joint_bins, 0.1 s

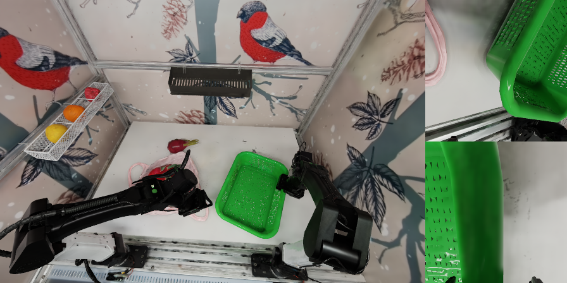R joints -14 87 57 -50 -4 8, 281 -367 79, 15 2 -99, -38 -92 -8, 49. L joints -56 78 55 -31 13 -73, 166 -11 150, 13 -59 -80, 17 -78 60, 56. Camera -55 -59 814, 64 4 -77, 6 -100 0

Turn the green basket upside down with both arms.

129 131 143 119 121 110 140 128 128 128 128 128 128 158
